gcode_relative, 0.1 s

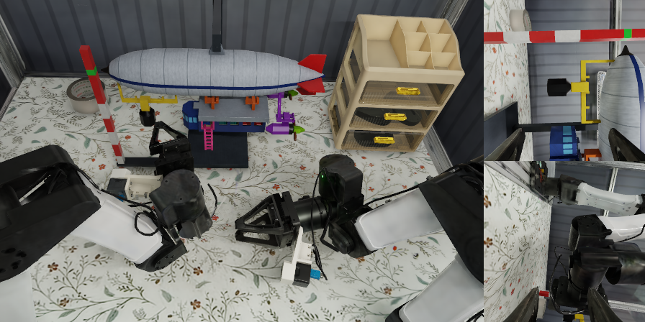R 180 -40 131, -20 98 -7, -11 5 99, 45. L 342 108 173, 93 37 2, -1 -3 100, 83. Camera -122 2 696, 63 -6 -78, -4 -100 5

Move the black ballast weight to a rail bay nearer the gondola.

T1 G91 G1 X0.0 Y-0.2 Z-0.3 A0.0 B0.0 C0.0 S44.8
T2 G91 G1 X0.3 Y0.3 Z0.0 A0.0 B0.0 C0.0 S82.7
